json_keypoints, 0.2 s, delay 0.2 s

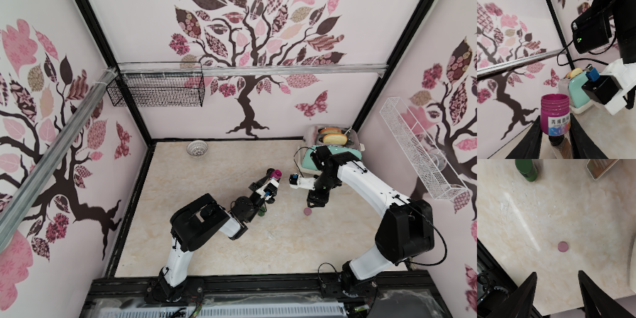R 281 -217 139, 2 13 -99, 92 -39 -3, 61. L 340 -64 210, 74 -63 24, -53 -76 -38, 32. Camera -125 74 890, 64 -1 -77, -2 -100 -1
{"right": {"points": [278.5, -231.9, 257.6, 243.7, -200.8, 139.8, 318.1, -232.5, 137.3]}, "left": {"points": [251.1, 11.5, 181.8, 326.2, -84.0, 200.1, 353.8, -44.1, 219.9]}}

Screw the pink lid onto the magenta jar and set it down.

{"right": {"points": [288.6, -234.1, 202.7, 249.2, -220.1, 83.0, 328.2, -241.5, 82.5]}, "left": {"points": [250.4, 11.0, 184.9, 328.3, -80.0, 206.6, 349.6, -49.2, 221.7]}}
